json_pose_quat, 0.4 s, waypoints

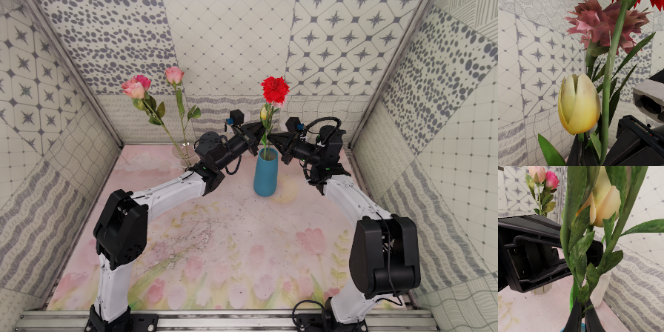R 471 -135 314, 56 83 -3, 82 -55 18, 5. L 476 -112 362, 55 -78 31, -82 -58 0, 2. Camera -46 -60 800, 63 0 -77, 0 -100 1
{"right": {"position": [0.471, -0.135, 0.314], "rotation": [0.272, -0.600, -0.392, -0.642], "gripper": 0.005}, "left": {"position": [0.476, -0.112, 0.362], "rotation": [0.372, 0.522, -0.273, 0.718], "gripper": 0.002}}

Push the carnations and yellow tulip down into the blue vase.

{"right": {"position": [0.482, -0.147, 0.266], "rotation": [0.282, -0.615, -0.368, -0.638], "gripper": 0.000}, "left": {"position": [0.479, -0.112, 0.337], "rotation": [0.375, 0.512, -0.264, 0.727], "gripper": 0.000}}
